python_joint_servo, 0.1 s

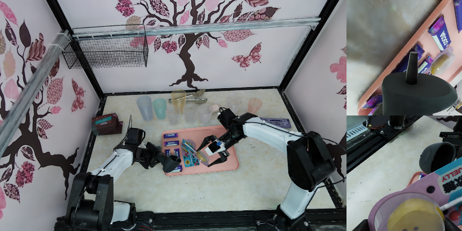R joints 30 105 73 -55 -58 -100, 223 -12 142, -39 76 -52, 81 55 21, 73. L joints -8 78 36 -25 33 -64, 261 187 66, 27 -56 -78, 69 -45 57, 33. Camera -120 76 886, 60 5 -79, 2 -100 -5
right.servo_j([0.521, 1.828, 1.277, -0.953, -1.021, -1.744])
right.gripper.move(0.073)
left.servo_j([-0.141, 1.361, 0.636, -0.443, 0.573, -1.115])
left.gripper.move(0.033)

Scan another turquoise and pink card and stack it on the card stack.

right.servo_j([0.526, 1.836, 1.269, -0.966, -1.034, -1.750])
right.gripper.move(0.067)
left.gripper.move(0.000)
